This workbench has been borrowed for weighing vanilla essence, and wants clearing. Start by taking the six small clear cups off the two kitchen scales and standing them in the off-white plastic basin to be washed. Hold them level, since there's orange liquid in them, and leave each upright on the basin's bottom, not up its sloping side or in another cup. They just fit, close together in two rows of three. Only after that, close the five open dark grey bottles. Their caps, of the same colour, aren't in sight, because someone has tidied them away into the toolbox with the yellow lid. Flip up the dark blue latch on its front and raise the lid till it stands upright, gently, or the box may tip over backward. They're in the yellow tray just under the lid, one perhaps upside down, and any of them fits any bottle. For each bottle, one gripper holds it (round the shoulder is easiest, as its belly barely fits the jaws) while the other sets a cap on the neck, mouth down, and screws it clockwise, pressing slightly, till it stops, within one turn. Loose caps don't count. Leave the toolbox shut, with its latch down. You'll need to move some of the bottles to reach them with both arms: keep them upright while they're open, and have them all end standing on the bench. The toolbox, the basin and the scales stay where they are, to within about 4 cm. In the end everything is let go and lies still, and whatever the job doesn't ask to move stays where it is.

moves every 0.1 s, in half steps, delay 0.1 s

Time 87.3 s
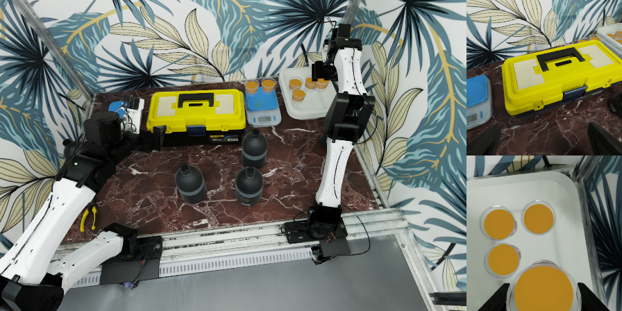C559 R585675443505589546600497497063 L435643365524546585596499473086

R507528521503490506500
R507526521503490506500
R503528521501492508500
R498528518501494508500
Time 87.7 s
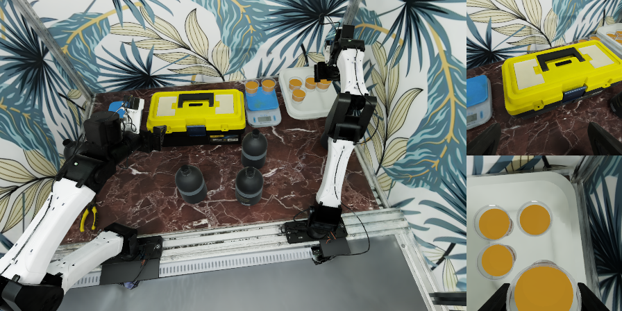C559 R588676444503589546600496500063 L435643365524546585596499473086

R494524517501496508500
R492520513501496508500
R492520513501496508500
R492520513501496506500
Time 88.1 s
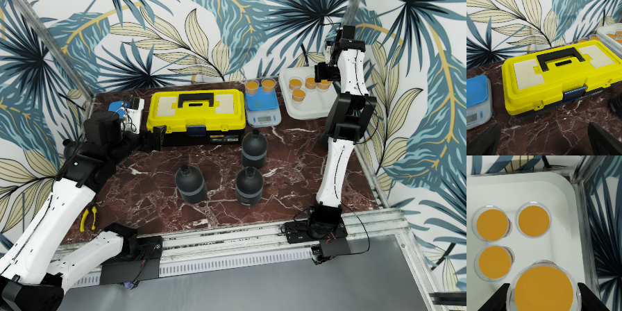C559 R588677444502589546600497501063 L435643365524546585596499473086

R494518511501496506500
R497514510
R499506506
hold
